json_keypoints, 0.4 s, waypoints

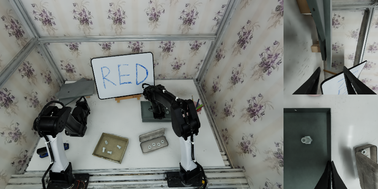R 334 -201 68, -5 -26 -96, -100 -3 6, 2. L 469 309 94, 98 18 -8, 7 1 100, 50. Camera -146 -66 863, 65 -2 -76, -2 -100 0
{"right": {"points": [339.8, -169.3, 183.5, 344.7, -200.2, 67.2, 322.9, -201.0, 68.5]}, "left": {"points": [351.2, 287.4, 102.9, 471.5, 309.2, 129.0, 466.3, 308.5, 58.9]}}

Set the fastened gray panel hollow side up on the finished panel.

{"right": {"points": [340.0, -174.2, 177.3, 349.6, -206.6, 61.8, 329.6, -206.9, 61.9]}, "left": {"points": [351.3, 287.7, 103.4, 471.8, 309.4, 129.2, 466.4, 308.3, 58.9]}}
